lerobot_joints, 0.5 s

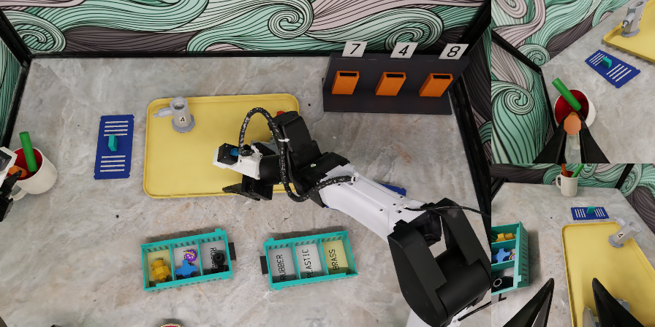R joints 31 110 69 -7 -37 -40, 351 29 110, 15 79 -59, 99 -12 10, 56. L joints 44 91 48 -5 46 65, 353 470 124, 83 -20 -53, -44 -82 -37, 19. Camera 3 2 901, 43 -1 -90, 0 -100 0
{"right_j1.pos": 31.5, "right_j2.pos": 109.8, "right_j3.pos": 68.6, "right_j4.pos": -6.7, "right_j5.pos": -36.9, "right_j6.pos": -39.8, "right_grip.pos": 59, "left_j1.pos": 43.8, "left_j2.pos": 91.1, "left_j3.pos": 47.7, "left_j4.pos": -5.2, "left_j5.pos": 45.5, "left_j6.pos": 65.0, "left_grip.pos": 20}

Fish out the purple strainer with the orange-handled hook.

{"right_j1.pos": 35.5, "right_j2.pos": 99.8, "right_j3.pos": 60.3, "right_j4.pos": -26.9, "right_j5.pos": -35.2, "right_j6.pos": -51.5, "right_grip.pos": 58, "left_j1.pos": 43.7, "left_j2.pos": 91.0, "left_j3.pos": 48.2, "left_j4.pos": -6.7, "left_j5.pos": 44.7, "left_j6.pos": 65.8, "left_grip.pos": 39}
